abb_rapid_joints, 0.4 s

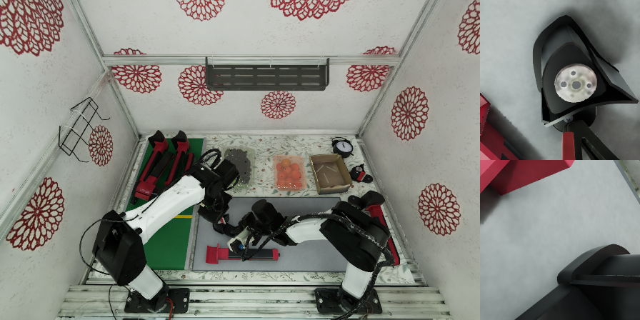R joints 50 105 42 21 -23 -76, 225 60 36, 16 78 -61, 61 40 68, 3. L joints -38 92 78 -70 2 -96, 234 110 144, 6 -8 -99, 83 -55 9, 5. Camera -133 32 892, 63 1 -77, 0 -100 -1
T_ROB_R: MoveAbsJ [50.0,104.9,41.7,20.7,-23.2,-76.4], vmax, fine, tool0;
T_ROB_R: g_MoveTo 3.2;
T_ROB_L: MoveAbsJ [-38.4,92.3,77.6,-70.1,1.9,-95.8], vmax, fine, tool0;
T_ROB_L: g_MoveTo 4.6;

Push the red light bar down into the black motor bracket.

T_ROB_R: MoveAbsJ [50.0,107.3,41.1,23.6,-22.2,-75.8], vmax, fine, tool0;
T_ROB_R: g_MoveTo 2.0;
T_ROB_L: MoveAbsJ [-39.7,92.2,76.2,-74.4,0.3,-97.8], vmax, fine, tool0;
T_ROB_L: g_MoveTo 0.0;
